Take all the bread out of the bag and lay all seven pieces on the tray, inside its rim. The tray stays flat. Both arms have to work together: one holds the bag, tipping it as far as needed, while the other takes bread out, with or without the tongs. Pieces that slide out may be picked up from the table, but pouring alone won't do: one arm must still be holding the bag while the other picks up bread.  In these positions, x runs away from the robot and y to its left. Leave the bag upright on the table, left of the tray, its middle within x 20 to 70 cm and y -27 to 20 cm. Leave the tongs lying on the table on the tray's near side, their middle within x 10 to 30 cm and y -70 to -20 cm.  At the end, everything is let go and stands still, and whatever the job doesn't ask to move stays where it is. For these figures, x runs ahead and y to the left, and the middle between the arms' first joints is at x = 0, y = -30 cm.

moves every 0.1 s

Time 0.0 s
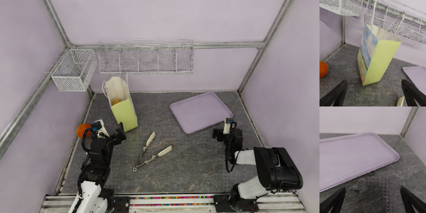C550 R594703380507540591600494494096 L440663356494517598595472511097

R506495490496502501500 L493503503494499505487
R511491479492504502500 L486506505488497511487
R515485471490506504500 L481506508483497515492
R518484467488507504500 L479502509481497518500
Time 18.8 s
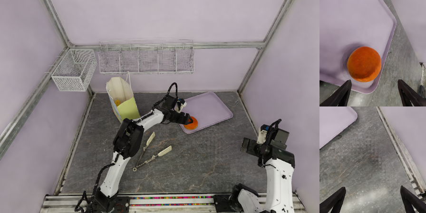C550 R617684338520583552594500465096 L540701390574565518563443447084

L462469475504501507500
L460478472503501509500
L458482471503500510500
L456483473504499512500
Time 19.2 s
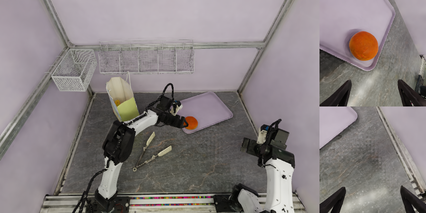C550 R617684338520583552594500465096 L531696380570570515565447445084

L454484474504499513500
L455486474504499514500
L455490471504499515500
L454494469504500516500
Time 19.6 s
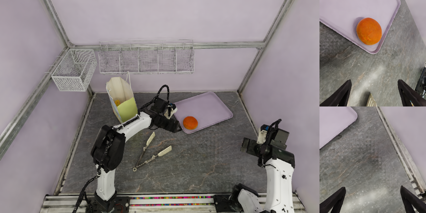C550 R617684338520583552594500465096 L520694372562577517570456444084

L454495469504500516500
L454496469504501516500
L453497468504501517500
L453498468504501517500
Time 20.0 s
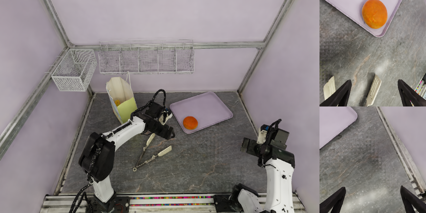C550 R617684338520583552594500465096 L509693362552584517574466442084

L453500467503502517500
L453501466503502517500
L454502466503503518500
L453503465503503518500
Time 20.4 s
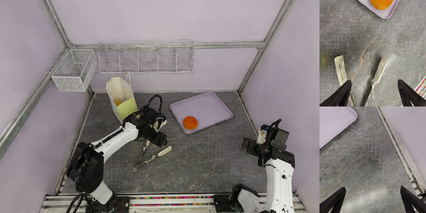C550 R617684338520583552594500465096 L499693353542589518576477439084

L454502465503504518500
L455503466502504517500
L464502474502503514500
L468503477501503513500
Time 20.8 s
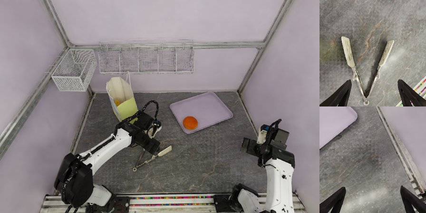C550 R617684338520583552594500465096 L489693345533593519576487436084

L471504478501503512500
L472504478501503512500
L474503479501503511500
L477502482501503510500
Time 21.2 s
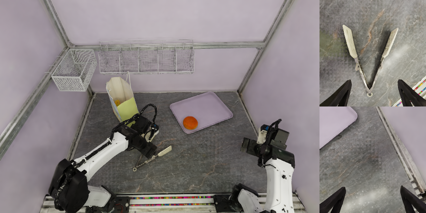C550 R617684338520583552594500465096 L484694341527594519575492434084

L479503484500502509500
L481503485500502508500
L481503485500502508500
L482502485500502508500
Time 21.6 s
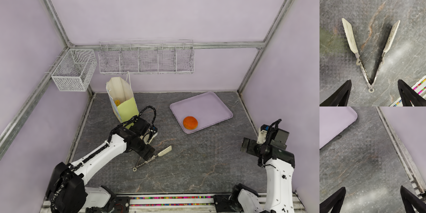C550 R617684338520583552594500465096 L482694338525595519574495433084

L482502485500502508500
L484502487500501507500
L486502489500501506500
L488502491500500506500
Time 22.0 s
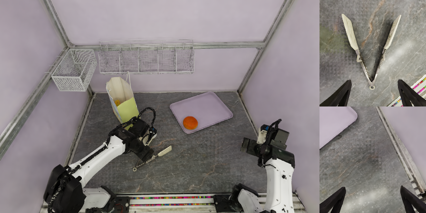C550 R617684338520583552594500465096 L480694337523595519573496432084

L489502492500500505500
L489502492500500505500
L489502492499500505500
L490501493499500504500
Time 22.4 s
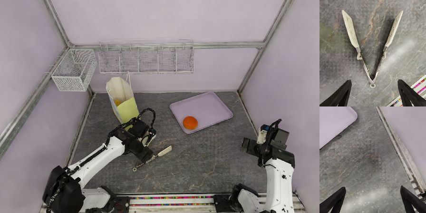C550 R617684338520583552594500465096 L479694336521596519573498432084

L494501495500501503500
L496501497
L498501499
hold
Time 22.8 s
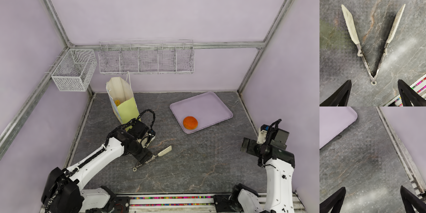C550 R617684338520583552594500465096 L477694335519596519573500431084

hold
hold
L504514505500499500513
L508528509500498500513
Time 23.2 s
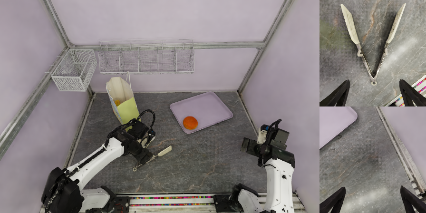C550 R617684338520583552594500465096 L477696334518597519573500431093

L511538512500497499508
L512529513501497498500
L513522515503497497500
L513518516504497496500
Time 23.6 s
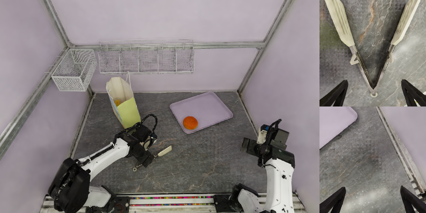C550 R617684338520583552594500465096 L479706336517597517573499432097

L512521514503498497500
L510521511502498498500
L509516511502498498500
L509512511503498498500
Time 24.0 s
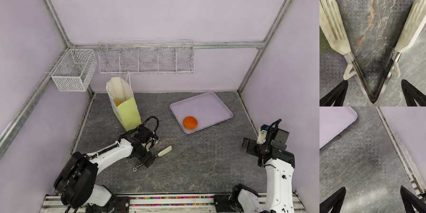C550 R617684338520583552594500465096 L480712338517597517573499432097

L508511509502498498500
L506511507502498498500
L506511506
L505511506
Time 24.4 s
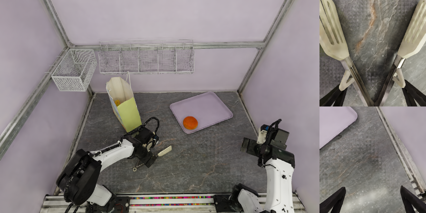C550 R617684338520583552594500465096 L481715339518597518573500432097

L506510507
L505507506
L504505505
L503503504
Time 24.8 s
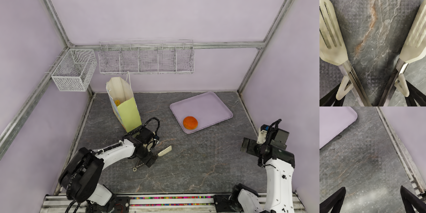C550 R617684338520583552594500465096 L482716340518597519573500432097

L503503503
L503503502
L503503502
L502503502
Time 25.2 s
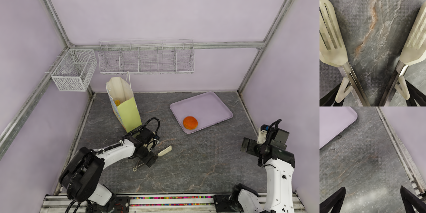C550 R617684338520583552594500465096 L482717340518596519574500432097

L501502501
hold
hold
L500500500500500500460
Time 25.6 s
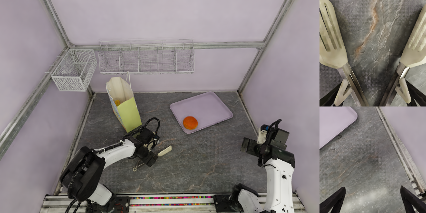C550 R617684338520583552594500465096 L483717340519596520574499433088

L500500500499500500460
L500500500499500500460
L500500500499500500460
L500499500500500500460
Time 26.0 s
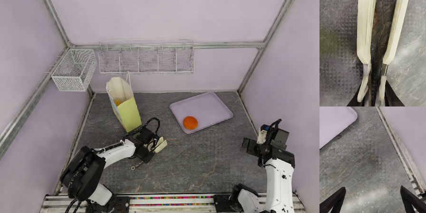C550 R617684338520583552594500465096 L483717340518596519574499433023

L500499500500500500470
L500499500500500500485
L500499500500500500487
L500499500500500500487
L500499500500500500487
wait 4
L499478495
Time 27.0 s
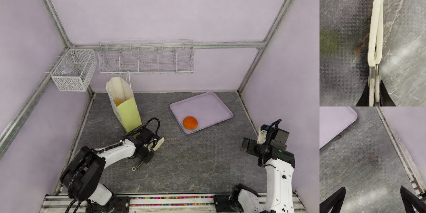C550 R617684338520583552594500465096 L482717340518596519574499433014

L498457490
L513457488500504500490
L529465490502507499490
L537484488500509500490
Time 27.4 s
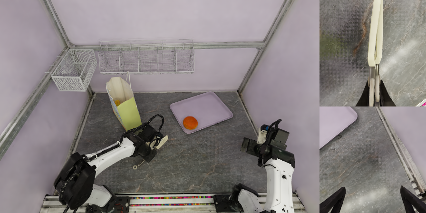C550 R617684338520583552594500465096 L488706337521596519570499429014

L538496487498509502490
L539499491499508502490
L542497494501508500490
L544496495501508499490
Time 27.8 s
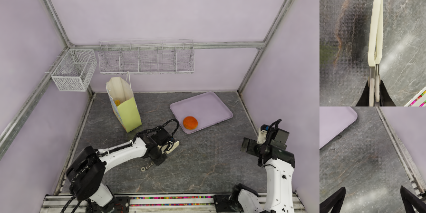C550 R617684338520583552594500465096 L501706332520597514561499421014

L545496496501508499490
L546496496502508499490
L546497495502508499490
L545497494501508500490
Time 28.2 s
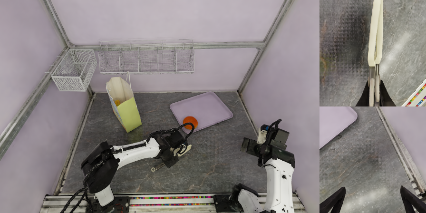C550 R617684338520583552594500465096 L516706330521597512553499415014

L544497495501508500490
L544497495501508499490
L544497494501509500490
L544497493501509500490
